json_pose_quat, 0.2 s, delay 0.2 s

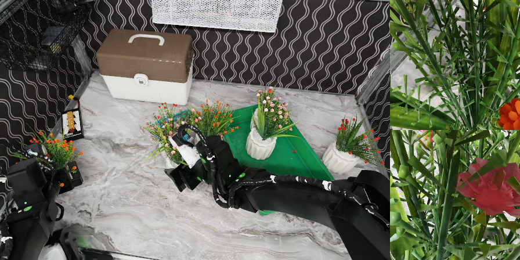R 280 72 113, 47 71 -53, 83 -55 0, 91. L 216 432 69, 71 42 -57, 51 -86 0, 99. Camera -75 -21 720, 61 9 -79, 14 -99 0
{"right": {"position": [0.280, 0.072, 0.113], "rotation": [0.229, -0.770, -0.414, -0.428], "gripper": 0.091}, "left": {"position": [0.216, 0.432, 0.069], "rotation": [0.122, -0.854, -0.235, -0.448], "gripper": 0.099}}

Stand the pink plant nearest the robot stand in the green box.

{"right": {"rotation": [0.228, -0.771, -0.411, -0.430], "gripper": 0.050}, "left": {"position": [0.215, 0.431, 0.067], "rotation": [0.121, -0.856, -0.235, -0.444], "gripper": 0.100}}
